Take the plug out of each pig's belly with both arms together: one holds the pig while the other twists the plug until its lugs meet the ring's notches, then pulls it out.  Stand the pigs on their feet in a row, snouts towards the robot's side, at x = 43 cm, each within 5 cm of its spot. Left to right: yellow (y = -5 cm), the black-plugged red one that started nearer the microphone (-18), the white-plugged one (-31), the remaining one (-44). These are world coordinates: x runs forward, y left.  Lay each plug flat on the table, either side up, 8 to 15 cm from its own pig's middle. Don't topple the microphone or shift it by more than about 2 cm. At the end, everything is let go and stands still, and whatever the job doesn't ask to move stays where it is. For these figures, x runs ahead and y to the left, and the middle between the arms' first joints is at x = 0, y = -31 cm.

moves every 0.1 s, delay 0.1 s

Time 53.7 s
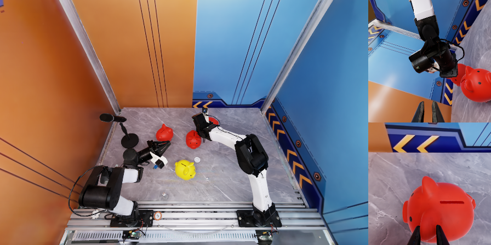C549 R532693412521557579598486484019 L477663355588487545524595481011

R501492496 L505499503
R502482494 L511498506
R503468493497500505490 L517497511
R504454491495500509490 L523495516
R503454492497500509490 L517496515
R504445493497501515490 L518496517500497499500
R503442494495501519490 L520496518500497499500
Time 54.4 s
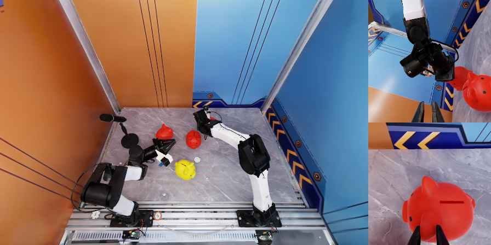C549 R532688411518564575598489486018 L484663358589487543523595481011

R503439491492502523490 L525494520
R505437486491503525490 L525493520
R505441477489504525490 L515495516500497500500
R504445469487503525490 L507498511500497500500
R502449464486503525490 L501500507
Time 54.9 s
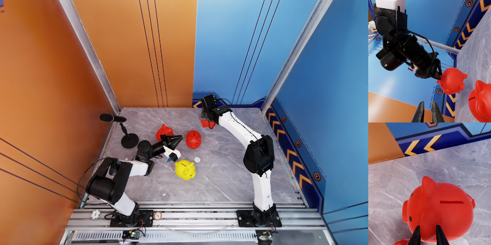C549 R534670410501575566597515482017 L493661363589487544524595481011

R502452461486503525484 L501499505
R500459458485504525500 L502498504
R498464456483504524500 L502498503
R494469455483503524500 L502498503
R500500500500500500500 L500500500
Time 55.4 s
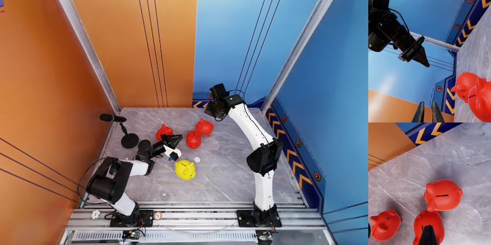C549 R533656401480582554588539473000 L493661364588487546524595481011

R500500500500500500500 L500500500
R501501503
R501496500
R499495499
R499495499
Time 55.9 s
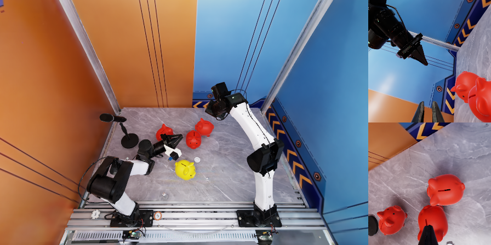C549 R533657401480582554588539473000 L493662364588487546524595481011

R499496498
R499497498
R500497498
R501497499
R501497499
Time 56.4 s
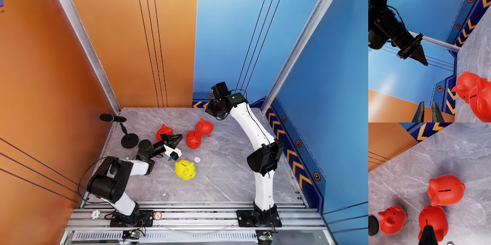C549 R533657401480582554588539473000 L493661364588486546524595481011

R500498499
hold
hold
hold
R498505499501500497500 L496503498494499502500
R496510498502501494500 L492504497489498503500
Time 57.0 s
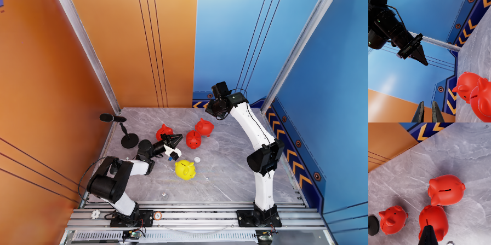C549 R533656401480582554588539473000 L493661364588486546524595482011

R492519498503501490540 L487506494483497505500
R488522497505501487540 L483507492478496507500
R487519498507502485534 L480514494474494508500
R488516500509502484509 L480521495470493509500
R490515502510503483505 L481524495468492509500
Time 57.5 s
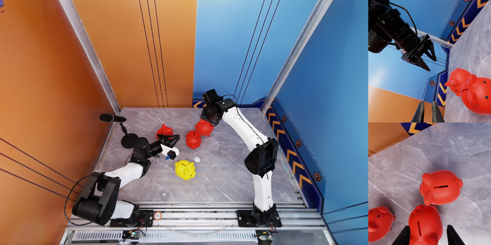C549 R528667399493583555593525474048 L488660361586501550520591464011

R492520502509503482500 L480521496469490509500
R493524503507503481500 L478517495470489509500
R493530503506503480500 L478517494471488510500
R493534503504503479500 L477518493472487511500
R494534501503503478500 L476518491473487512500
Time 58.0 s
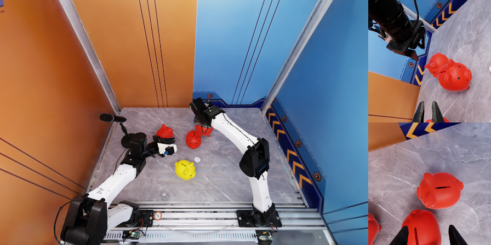C549 R522674398511578561596507475048 L482664360578527556517578439011

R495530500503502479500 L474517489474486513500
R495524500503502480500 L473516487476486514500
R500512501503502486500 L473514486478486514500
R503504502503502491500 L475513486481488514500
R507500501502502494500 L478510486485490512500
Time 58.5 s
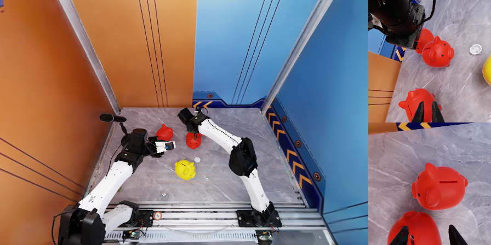C549 R518683397524574562596490475048 L475668358564552557517563424011

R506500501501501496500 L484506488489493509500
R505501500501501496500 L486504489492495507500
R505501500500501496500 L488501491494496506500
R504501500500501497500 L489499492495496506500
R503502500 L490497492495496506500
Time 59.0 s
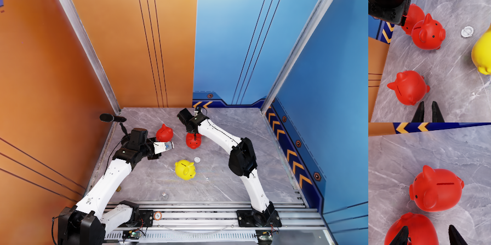C549 R520682397527573563596487474048 L469672355551566555517555418011

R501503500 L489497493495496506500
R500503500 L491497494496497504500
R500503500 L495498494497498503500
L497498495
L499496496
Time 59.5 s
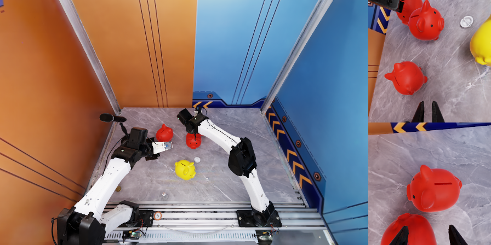C549 R520683397528572563595486473048 L466672354545571554518553417011

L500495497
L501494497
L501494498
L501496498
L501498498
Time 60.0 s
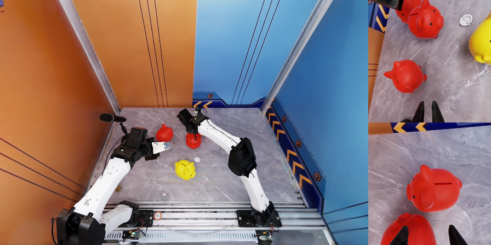C549 R520683397528572563595486473048 L466672354544572554518552416011

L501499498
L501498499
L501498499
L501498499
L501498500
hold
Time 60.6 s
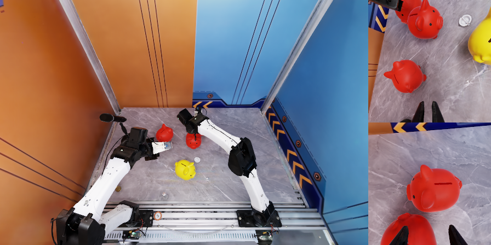C549 R520683397528572563595486473048 L466671353544572554518552416011

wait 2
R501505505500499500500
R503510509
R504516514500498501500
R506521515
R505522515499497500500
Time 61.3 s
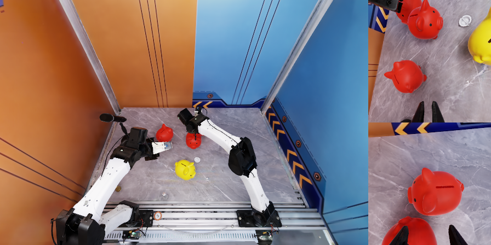C549 R521685400528572564596486474048 L466671353545572554518552416011

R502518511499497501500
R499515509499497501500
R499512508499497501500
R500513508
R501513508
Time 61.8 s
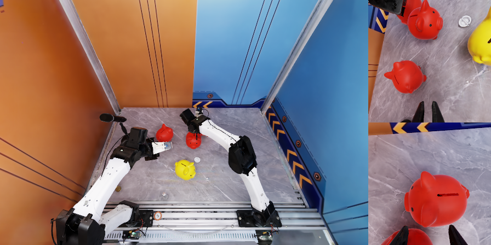C549 R522689403527572565596486476048 L466671353545572554518552416011

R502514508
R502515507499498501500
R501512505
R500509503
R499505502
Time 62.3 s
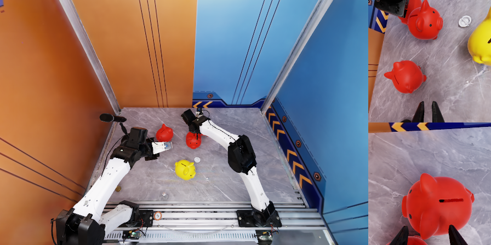C549 R523692405526572564596486476048 L466671353545571554518552416011

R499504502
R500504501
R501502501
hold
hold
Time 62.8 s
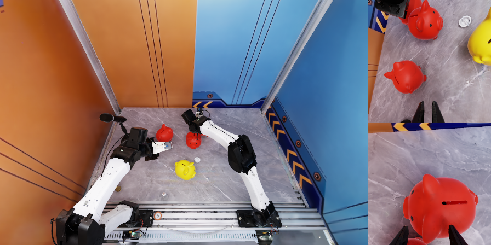C549 R523693406525572565597487478048 L466671353545571554518552416011

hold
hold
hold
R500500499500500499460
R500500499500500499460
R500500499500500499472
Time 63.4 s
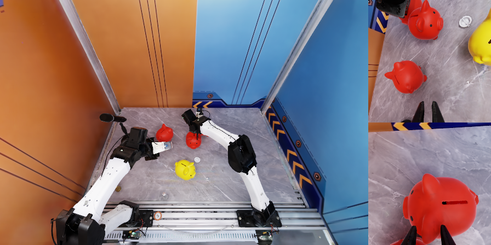C549 R523693406525572565597487478020 L466671354545571554518552416011

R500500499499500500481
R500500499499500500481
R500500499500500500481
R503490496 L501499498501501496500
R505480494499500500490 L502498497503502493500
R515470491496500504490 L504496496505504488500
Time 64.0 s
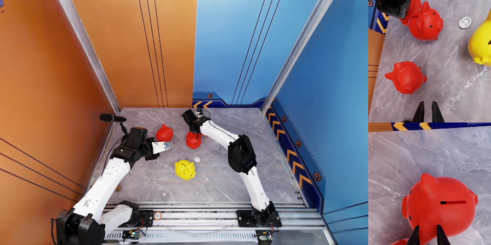C549 R523693406525572564597487478020 L467670354547570554518553417011

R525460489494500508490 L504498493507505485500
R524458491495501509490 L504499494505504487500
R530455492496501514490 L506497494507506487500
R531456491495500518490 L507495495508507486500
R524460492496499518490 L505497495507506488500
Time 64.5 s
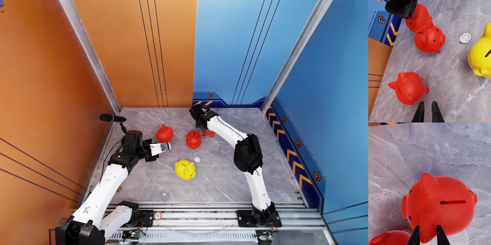C549 R532688403521580556597491477020 L468669352559558556522555420011

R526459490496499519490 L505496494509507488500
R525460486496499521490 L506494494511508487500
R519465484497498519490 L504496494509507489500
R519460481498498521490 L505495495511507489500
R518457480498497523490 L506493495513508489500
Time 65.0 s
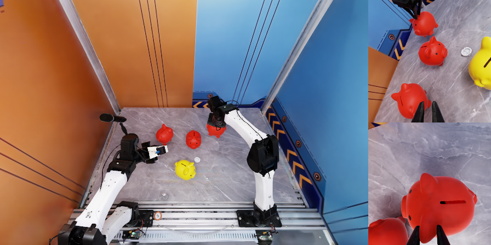C549 R546679400503588547595511472020 L470668351572541556525560424011

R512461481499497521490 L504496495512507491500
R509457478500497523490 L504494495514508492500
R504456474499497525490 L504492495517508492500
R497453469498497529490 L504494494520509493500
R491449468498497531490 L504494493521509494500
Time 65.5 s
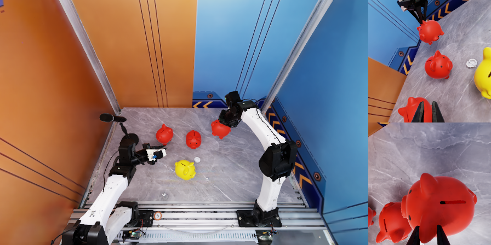C549 R553669393480589541589534470020 L472667350581524554525569433011

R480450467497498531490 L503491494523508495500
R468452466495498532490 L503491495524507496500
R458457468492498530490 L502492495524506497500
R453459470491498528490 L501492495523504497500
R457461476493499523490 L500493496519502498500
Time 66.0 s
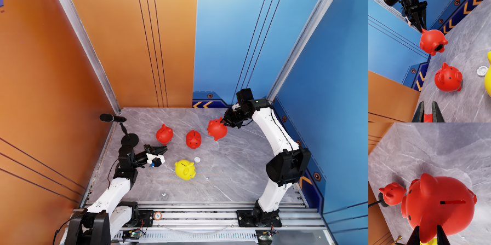C549 R546659383454583532574556463020 L474665349587505549523583450011

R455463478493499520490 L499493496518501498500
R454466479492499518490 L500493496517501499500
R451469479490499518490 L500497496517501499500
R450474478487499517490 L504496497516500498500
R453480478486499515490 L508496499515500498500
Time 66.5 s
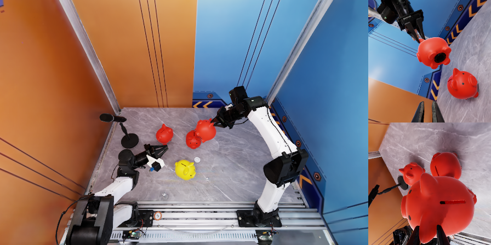C549 R531652377441577524565563458020 L475663349588495546523591466011

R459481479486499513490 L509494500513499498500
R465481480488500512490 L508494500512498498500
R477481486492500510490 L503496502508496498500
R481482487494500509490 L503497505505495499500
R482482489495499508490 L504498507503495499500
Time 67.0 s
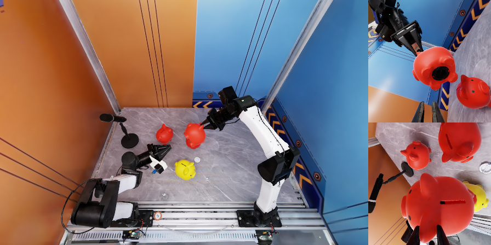C549 R519650371434574513559562448020 L479661348590487541524595478011

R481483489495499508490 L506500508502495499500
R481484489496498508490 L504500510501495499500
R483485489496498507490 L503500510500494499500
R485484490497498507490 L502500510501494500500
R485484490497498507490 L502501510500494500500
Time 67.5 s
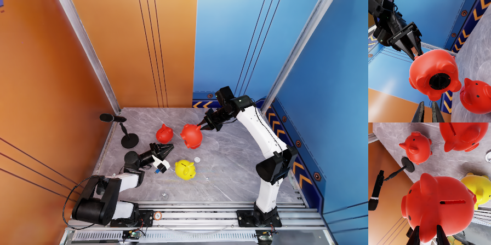C549 R514649368432573508557560443020 L483660349590485541524595481011

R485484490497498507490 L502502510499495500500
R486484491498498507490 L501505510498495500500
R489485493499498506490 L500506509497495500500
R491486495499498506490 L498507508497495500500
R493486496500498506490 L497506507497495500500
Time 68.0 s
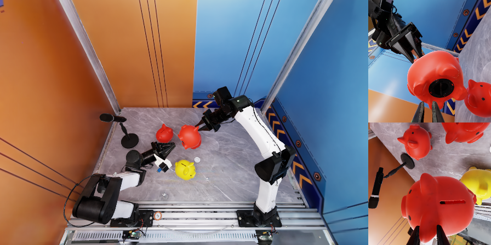C549 R512648367431572506556559442020 L484659350590484541524595483011

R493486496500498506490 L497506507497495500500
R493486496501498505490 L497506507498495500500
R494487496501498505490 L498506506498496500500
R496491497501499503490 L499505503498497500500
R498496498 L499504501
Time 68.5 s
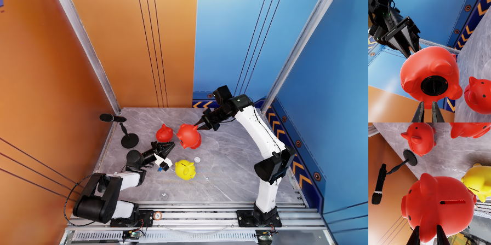C549 R510646366428569505554561442020 L483660352588485544525595483011

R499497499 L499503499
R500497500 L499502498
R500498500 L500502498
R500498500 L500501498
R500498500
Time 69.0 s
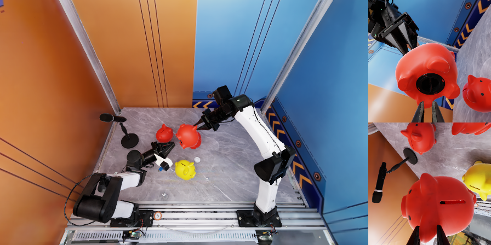C549 R510645366427569504554561442020 L483661352588485545525595482011

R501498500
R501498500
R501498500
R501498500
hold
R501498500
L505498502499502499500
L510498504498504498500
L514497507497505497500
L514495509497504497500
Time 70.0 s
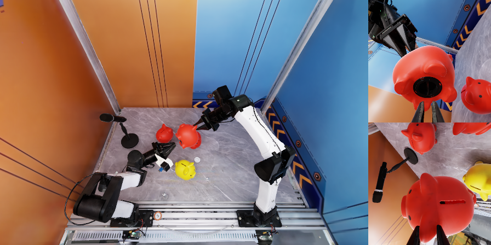C549 R510645366427568505554561442020 L485662351589486544525595480011

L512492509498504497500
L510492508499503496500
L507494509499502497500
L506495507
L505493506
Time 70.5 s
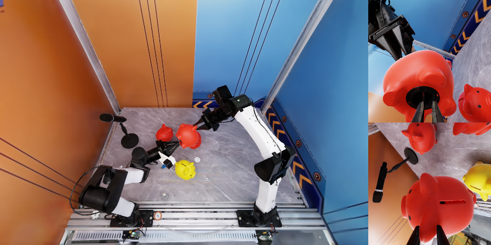C549 R510645366427568505554561442020 L489662353591486540526593475011

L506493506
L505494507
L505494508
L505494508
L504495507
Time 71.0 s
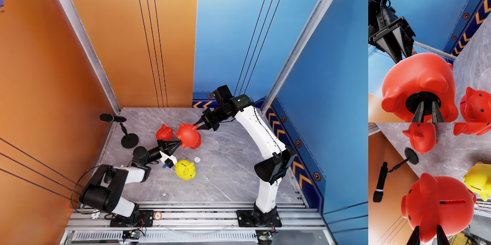C549 R510645366427568505554562442020 L491660354591485539526593476011

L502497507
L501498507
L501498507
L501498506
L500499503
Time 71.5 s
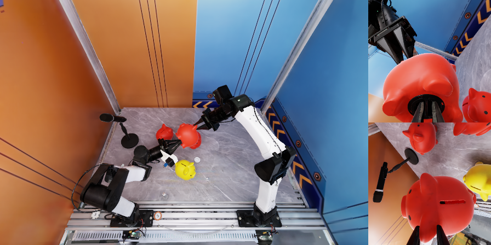C549 R510645366427569506554562442020 L491660355591484539527593476011

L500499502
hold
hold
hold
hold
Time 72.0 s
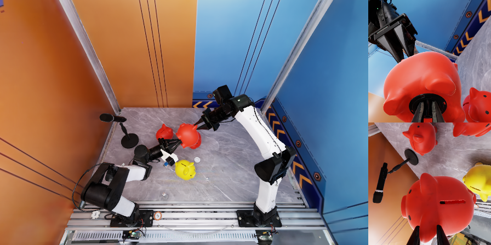C549 R510645366428569506554561442020 L491660356590484540527593475011

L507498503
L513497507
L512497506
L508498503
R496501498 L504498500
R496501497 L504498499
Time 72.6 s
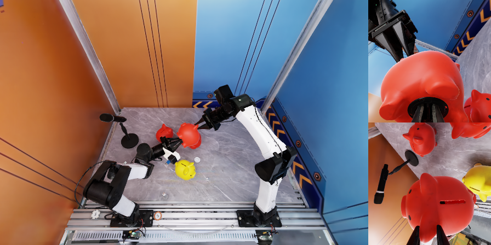C549 R511645367428569506553561442019 L494659358590484541528593475011

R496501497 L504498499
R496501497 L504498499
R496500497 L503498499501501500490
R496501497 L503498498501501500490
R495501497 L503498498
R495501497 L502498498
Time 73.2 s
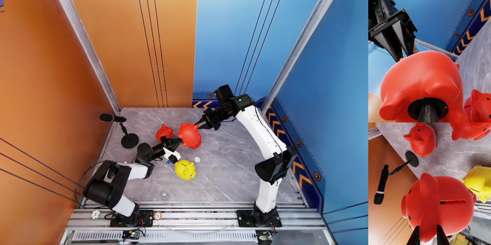C549 R512645367428569507554562442019 L494660358590484541528593475001

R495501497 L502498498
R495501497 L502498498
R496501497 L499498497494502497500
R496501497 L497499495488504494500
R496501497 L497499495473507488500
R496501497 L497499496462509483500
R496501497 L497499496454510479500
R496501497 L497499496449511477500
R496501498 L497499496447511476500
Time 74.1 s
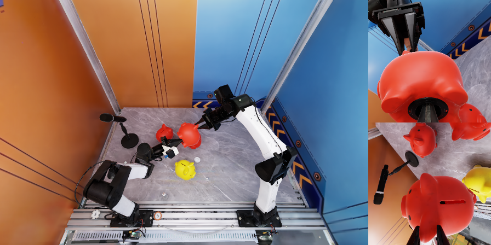C549 R512645367428570507554562443019 L494660358590485541539569439001

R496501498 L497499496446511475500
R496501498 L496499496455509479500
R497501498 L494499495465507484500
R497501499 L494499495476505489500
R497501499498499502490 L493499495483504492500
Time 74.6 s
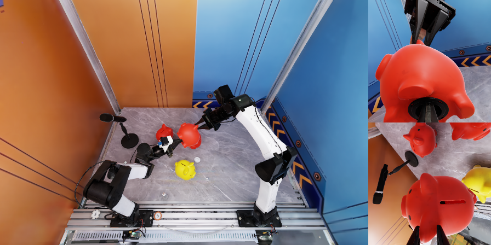C549 R511645366429570507554562443019 L494660358590485540543521412001

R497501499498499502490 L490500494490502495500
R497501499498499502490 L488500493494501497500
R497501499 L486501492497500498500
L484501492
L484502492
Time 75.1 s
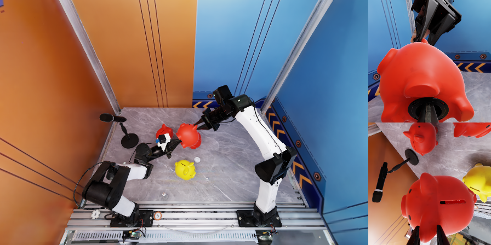C549 R510645365427568505554562444019 L492660357590484540542512410001

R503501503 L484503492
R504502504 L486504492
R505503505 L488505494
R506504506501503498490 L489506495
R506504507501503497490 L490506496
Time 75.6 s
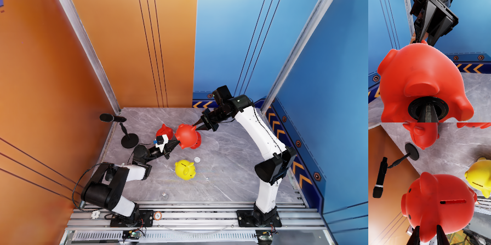C549 R509644364425567503554562443019 L491659355591483538541513410001

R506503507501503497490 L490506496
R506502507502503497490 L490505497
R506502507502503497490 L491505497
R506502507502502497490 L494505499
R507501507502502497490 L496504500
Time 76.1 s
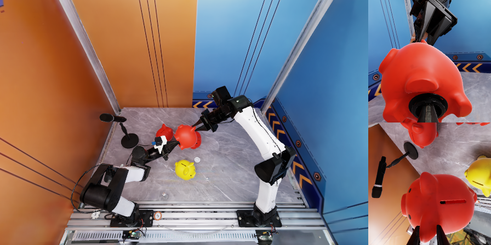C549 R509645364426567503554562443019 L489660354591484539541511410001

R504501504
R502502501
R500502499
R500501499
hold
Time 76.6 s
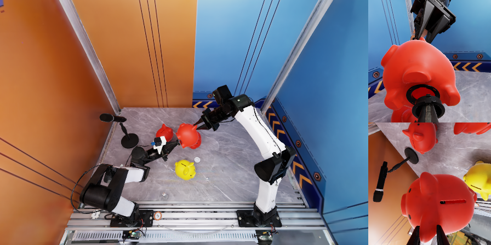C549 R510645366427568505554561442019 L489661354591484539541511409001

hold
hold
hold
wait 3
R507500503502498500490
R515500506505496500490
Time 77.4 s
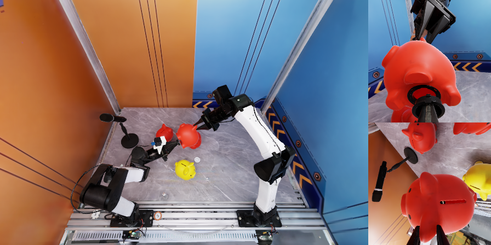C549 R510645366428569504555562443019 L489660354591484539541511409001

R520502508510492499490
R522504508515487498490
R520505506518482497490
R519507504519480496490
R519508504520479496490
